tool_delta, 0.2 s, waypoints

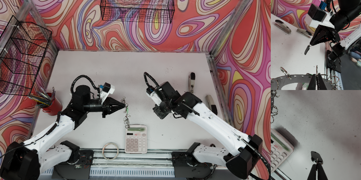R 122 755 335, -24 91 34, 73 -6 68, 2. L -54 706 323, 99 15 6, 13 -47 -88, 1. Camera 932, 1 87 50, 100 -1 0

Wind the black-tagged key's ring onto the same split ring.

R514500482491518526498 L506496517503498480499
